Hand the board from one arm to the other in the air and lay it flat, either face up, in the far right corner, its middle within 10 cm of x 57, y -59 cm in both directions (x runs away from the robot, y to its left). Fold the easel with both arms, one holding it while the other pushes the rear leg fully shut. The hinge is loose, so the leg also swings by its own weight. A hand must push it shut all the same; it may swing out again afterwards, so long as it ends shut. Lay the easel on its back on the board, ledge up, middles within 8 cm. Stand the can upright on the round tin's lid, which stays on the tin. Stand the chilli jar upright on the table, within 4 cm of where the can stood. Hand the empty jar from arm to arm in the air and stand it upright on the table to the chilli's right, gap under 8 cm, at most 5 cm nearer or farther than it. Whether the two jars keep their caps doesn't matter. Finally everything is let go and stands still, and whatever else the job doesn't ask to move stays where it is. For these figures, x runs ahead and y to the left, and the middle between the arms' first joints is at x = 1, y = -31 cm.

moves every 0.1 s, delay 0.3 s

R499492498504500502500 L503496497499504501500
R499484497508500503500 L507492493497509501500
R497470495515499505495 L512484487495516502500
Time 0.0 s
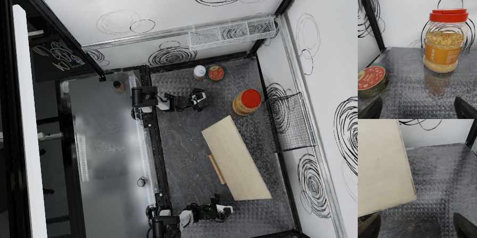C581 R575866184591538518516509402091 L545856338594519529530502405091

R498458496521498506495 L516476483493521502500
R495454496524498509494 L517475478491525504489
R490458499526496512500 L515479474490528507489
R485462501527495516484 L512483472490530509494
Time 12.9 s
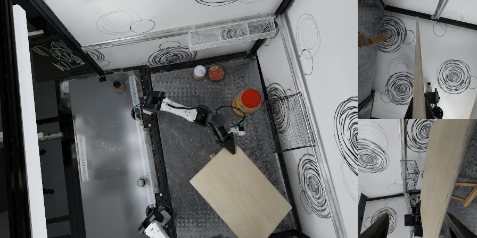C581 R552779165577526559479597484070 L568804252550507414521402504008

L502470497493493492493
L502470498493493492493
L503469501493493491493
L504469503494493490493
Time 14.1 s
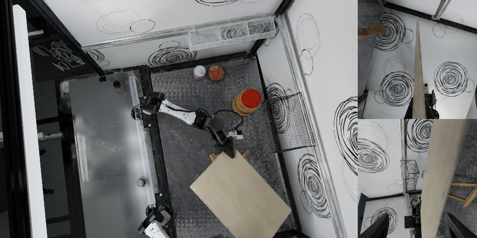C581 R552779165577526559480597484070 L567801248553504415523403510008

L500493499499500497493
L500497499
hold
hold
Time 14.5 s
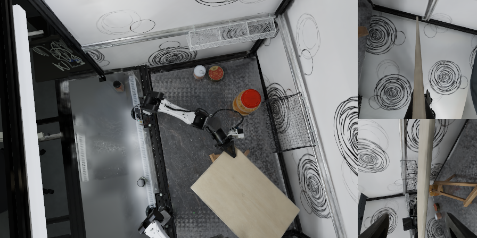C581 R552779165577526559480597484070 L567797248554498416517402513008

hold
R503505510502498500500
R506510519503496500500
R509513526503496500488
R511507523502498498488
R512502517500501497493
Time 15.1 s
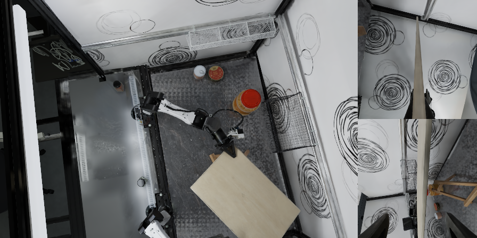C581 R553781168574526562479597486070 L567797248554498416517402513008

R513500510500502497500
R513499506500503497486 L501503500
R512500505500503498486 L500503500
R510500504499503498492 L501503500
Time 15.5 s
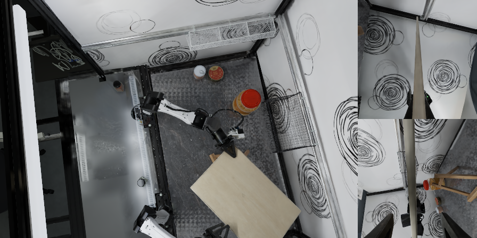C581 R554785177571524566479597487059 L567796248554497416516402513008

R508499504499503498500 L501503500
R506499504499503498500 L501503500
R506500504499502498500 L501503501
R505500504499502498500 L501503500
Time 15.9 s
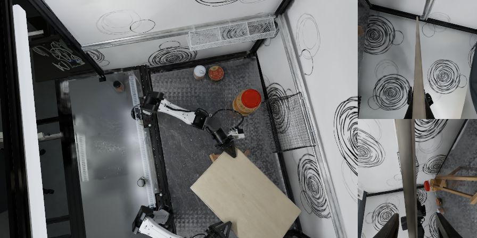C581 R557786179572524566479597488045 L567796248554497416516402513008

R504499501499502498500 L501503500
R503499499499502498500 L501502500
R502498498498502498500 L501502500
R501499499
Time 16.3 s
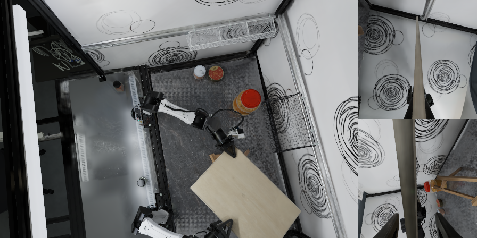C581 R559786181572524565479597488045 L567796248554498416516402513008

hold
hold
hold
hold
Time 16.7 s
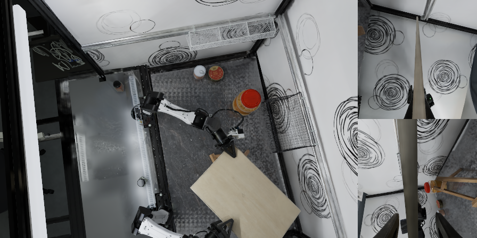C581 R559786181572524565479597487045 L567796248554498416516402513008

hold
hold
hold
hold
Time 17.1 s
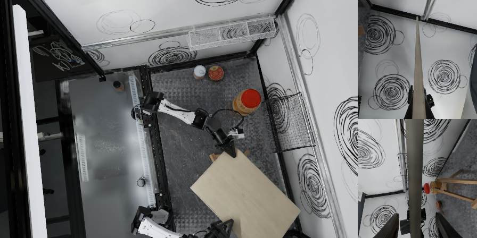C581 R559786181573524564480597487045 L567796248554498416516402513008

hold
R500500500500500500460
R500500500500500500460
R500500500500500500475
R500500500500500500492
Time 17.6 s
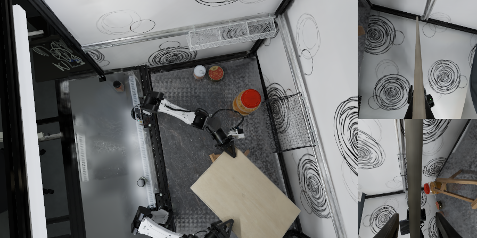C581 R559786181573524564480597487024 L567796248554498416516402513008

R500500500500500500492
R500500500500500500492
L500500500500500500540
L500500500500500500540
L500503500500500500535
R499494501499499497492 L500513500502500503509
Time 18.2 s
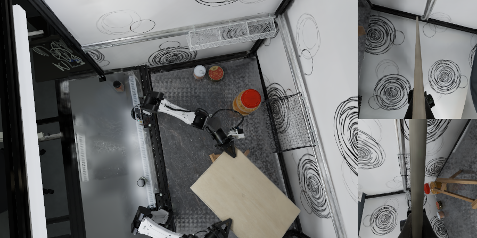C581 R559786181573524564480597487008 L567796248554497416516402514020

R499494501499499496493 L500514500502500504500
R499494501499499496492 L501516500502500505500
R500494501499499496493 L501516500502500505500
R499494501499499496492 L501515500502500505500
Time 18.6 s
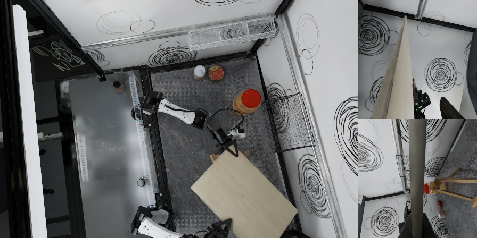C581 R559787180573525563477597488008 L567792248554493416512402515055

R499494501499499497493 L494515510502500504500
R499494501 L487513519502500504500
R498495501 L479508529502500503500
R498495501 L476498537
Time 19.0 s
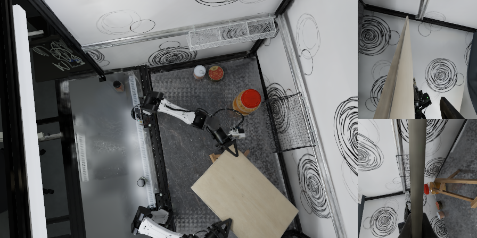C581 R560787180574525563478597487008 L567794248554495416514402515055

R498495501 L477496533
R498494500498502502493 L478499528
R498493500496504505493 L479504525
R498492498493509511493 L486506517501503501500
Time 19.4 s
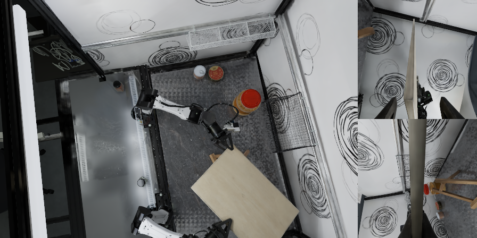C581 R560787180574525563479597487008 L560795259556496417515402514055

R500498496492513517493 L492503509
R503505494491517522493 L496502501
R505510492490519525493 L498503499
R511508494489522525493 L499503500
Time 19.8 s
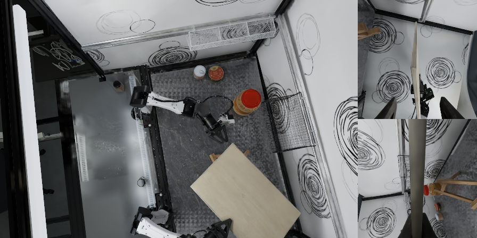C581 R558780182576529558477596482008 L556796266556497417515402514055

R516504496489524524493 L499503500
R526508500490525521493 L500503500
R533514502491525519493 L500502501
R536520499492524517493
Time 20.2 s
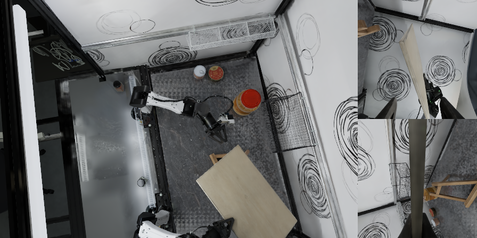C581 R561776185576547545460588475008 L555796266554497416515402514055

R538525498493522514493
R539526497494520511493
R539525499495517509493
R529516497496514505493
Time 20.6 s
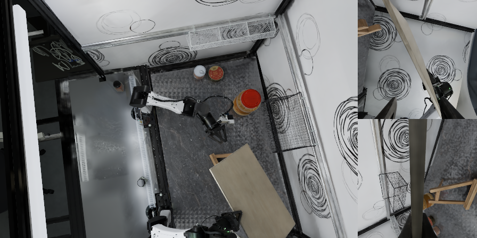C581 R571778191573561531445579474008 L555796266554497416515402514055

R530517497497512504493
R531519497497511503493
R537521499497510503493
R543526500497510503493
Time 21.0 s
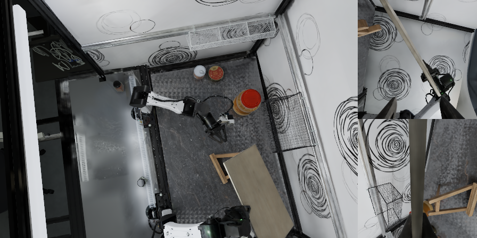C581 R580785194569568524436573476008 L555796266554497416515402514055

R545528499497510502493
R541524497497510501493
R540522495497510499492
R540522494497509498493
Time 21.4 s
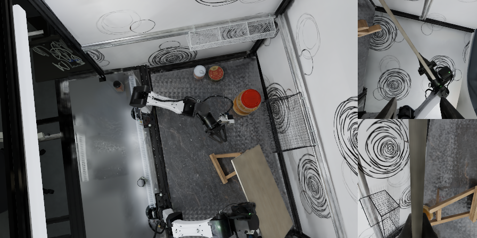C581 R590793197566573521431569478008 L555796266554497416515402513055

R536519493497509498493
R537524492497509498493
R539530489497509499493
R533526489497509499493
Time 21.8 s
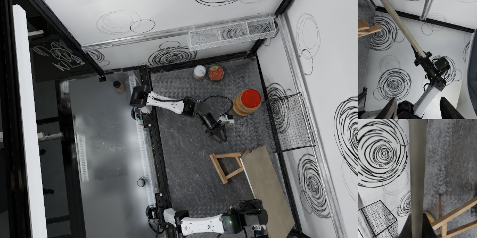C581 R600800198565574518429568480008 L555796266554497416516402513055

R534531487497509499493
R535535485498509498493
R528528484498509498493
R529531482498509497493
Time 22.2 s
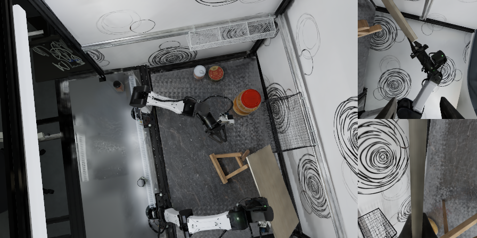C581 R607807199566574517429568480008 L555796266554497416516402513055

R529531482498509495493
R528535482499509492493
R525534481499509491493
R519525480500508487493
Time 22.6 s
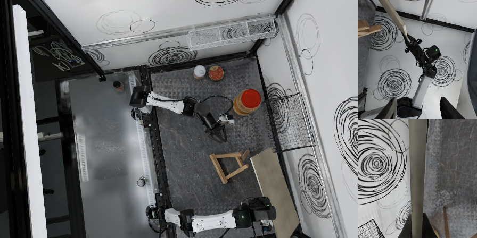C581 R614818197566574516429568482008 L555796266554497416516402513055

R515511480501508482493
R509500481503507478493
R504500482503507478493
R501500485503506478493
